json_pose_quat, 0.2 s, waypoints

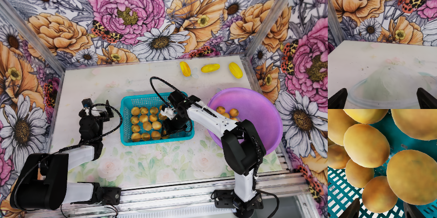R 277 1 46, -28 45 -85, 37 -76 -53, 59. L 392 339 116, 95 22 -23, 23 -97 1, 93. Camera 45 4 822, 42 2 -91, 2 -100 -1
{"right": {"position": [0.277, 0.001, 0.046], "rotation": [0.263, -0.935, -0.224, 0.086], "gripper": 0.059}, "left": {"position": [0.392, 0.339, 0.116], "rotation": [0.067, -0.779, -0.095, -0.616], "gripper": 0.093}}

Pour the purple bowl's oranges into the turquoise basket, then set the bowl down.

{"right": {"position": [0.285, -0.014, 0.111], "rotation": [0.258, -0.948, -0.172, 0.074], "gripper": 0.060}, "left": {"rotation": [0.068, -0.779, -0.095, -0.616]}}
